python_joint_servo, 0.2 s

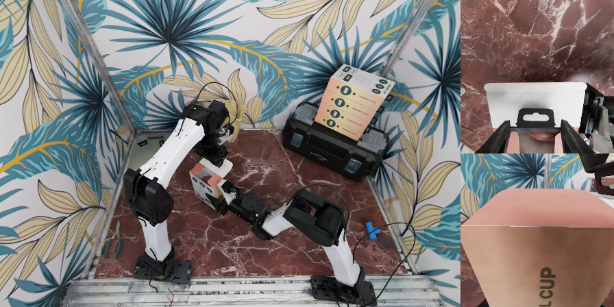R joints 59 125 51 74 1 -2, 274 164 113, 52 85 -4, 85 -52 0, 56. L joints -23 104 112 -88 2 10, 333 163 226, 12 -8 -99, -53 -85 0, 51. Camera -135 55 883, 61 6 -79, 10 -100 0
right.servo_j([1.029, 2.185, 0.897, 1.295, 0.016, -0.041])
right.gripper.move(0.056)
left.servo_j([-0.399, 1.821, 1.951, -1.534, 0.038, 0.167])
left.gripper.move(0.051)

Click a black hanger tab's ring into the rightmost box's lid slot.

right.servo_j([1.029, 2.186, 0.897, 1.297, 0.014, -0.042])
right.gripper.move(0.055)
left.servo_j([-0.391, 1.801, 1.946, -1.552, 0.051, 0.178])
left.gripper.move(0.041)
